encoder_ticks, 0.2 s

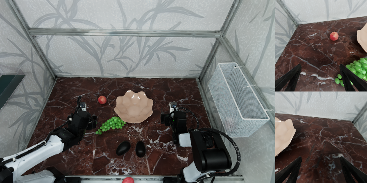R joints 5 90 22 42 2 -4, 385 -280 75, 89 4 -45, 8 -99 8, 94. L joints -30 68 33 -8 -34 -17, 316 222 137, 81 17 -56, 9 -98 -16, 94. Camera -113 -66 902, 63 -1 -78, 0 -100 1
2109,3075,2296,2522,2076,2001,94,1703,2817,2423,1960,1659,1859,94

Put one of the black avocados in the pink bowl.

2109,3075,2296,2522,2076,2001,94,1559,2875,2581,1605,1694,1730,94
